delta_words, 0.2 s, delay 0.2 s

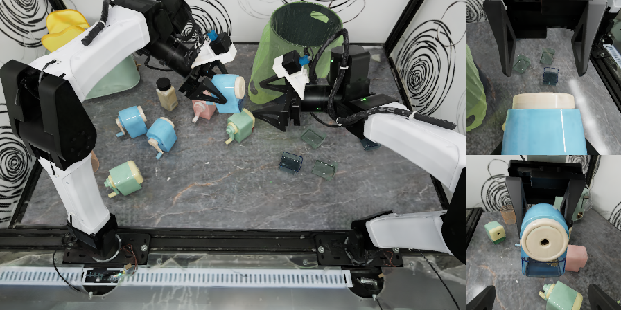R 66 475 413, -94 26 22, 23 1 97, 88. L -19 472 436, 79 58 -22, -25 -3 -97, 57. Camera 703, 0 87 49, 100 0 0

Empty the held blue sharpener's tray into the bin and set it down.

R left 19 down 13 away 8 tipnear 1 tipleft 1 close 10 L right 0 tipaway 0 close 17
